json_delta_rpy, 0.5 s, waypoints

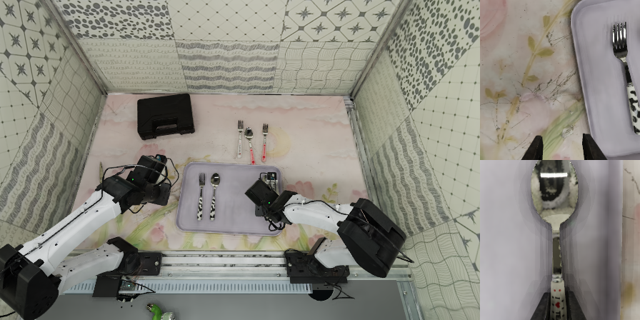R 202 -156 21, 41 -2 -91, -3 -100 1, 13. L 217 210 109, 40 -9 -91, -22 -98 0, 34. Camera -113 -36 929, 48 -2 -88, 0 -100 2

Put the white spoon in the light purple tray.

{"right": {"rotation": {"roll": 0.6, "pitch": -0.3, "yaw": -0.2}, "grip": 0.46}, "left": {"position": {"x": 0.7, "y": 0.1, "z": 0.4}, "rotation": {"roll": -0.2, "pitch": -0.2, "yaw": -0.1}}}
